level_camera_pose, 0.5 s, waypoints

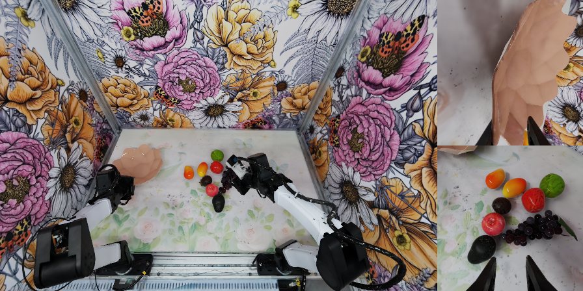R 77 729 422, -54 71 45, 66 3 75, 34. L -390 818 457, 4 68 74, 4 -74 67, 35. Camera 893, 1 77 64, 100 -2 0
R519682356446571545566503575034 L403705364504568574504426567035

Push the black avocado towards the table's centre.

R512694330483590539592501538031 L402690354505569572503428569036
